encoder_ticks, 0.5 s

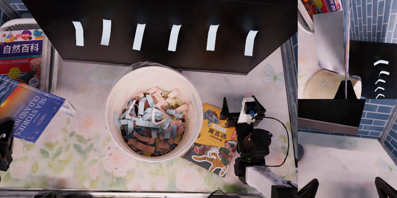R joints -3 88 12 64 -3 -6, 364 -309 112, 98 1 -21, 3 -99 10, 89. L joints 31 51 77 -63 34 -61, 233 333 360, 85 -14 -51, 48 -18 86, 2. Camera 154 -1 938, 25 1 -97, 1 -100 0
2017,3046,2182,2775,2016,1978,89,2400,2624,2922,1326,2435,1350,2

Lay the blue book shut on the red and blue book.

2017,3046,2182,2775,2016,1978,89,2399,2619,2939,1335,2495,1340,0
